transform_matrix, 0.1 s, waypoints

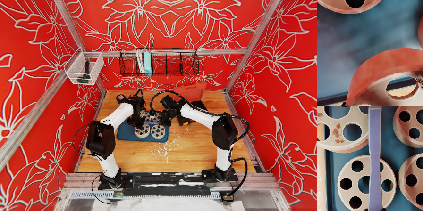R 313 24 124, 10 48 -87, 98 -18 2, 12. L 306 179 99, 1 0 -100, -43 -90 0, 41. Camera -143 45 865, 64 -2 -77, -5 -100 -2
right matrix: 0.146 0.984 0.104 0.313 0.861 -0.178 0.476 0.024 0.487 0.020 -0.873 0.124; gripper: 0.012
left matrix: 0.905 -0.426 0.008 0.306 -0.426 -0.905 -0.002 0.179 0.008 -0.002 -1.000 0.099; gripper: 0.041

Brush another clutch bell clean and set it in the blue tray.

right matrix: 0.170 0.983 0.069 0.296 0.885 -0.184 0.428 0.014 0.434 -0.012 -0.901 0.125; gripper: 0.000
left matrix: 0.936 -0.351 0.009 0.305 -0.351 -0.936 -0.001 0.179 0.009 -0.002 -1.000 0.099; gripper: 0.020
